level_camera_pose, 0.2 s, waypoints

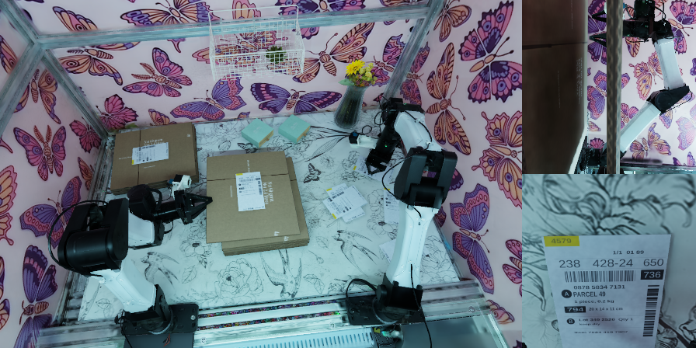R 384 830 564, -1 100 1, 49 -1 87, 94. L -173 748 376, 96 4 28, 3 -100 4, 6. Camera 876, -2 85 53, 100 3 0
R596707391499600501549499587094 L457687344596504528503400504006

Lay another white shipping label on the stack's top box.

R597709390499600498549502587095 L457686344596504529503400503000
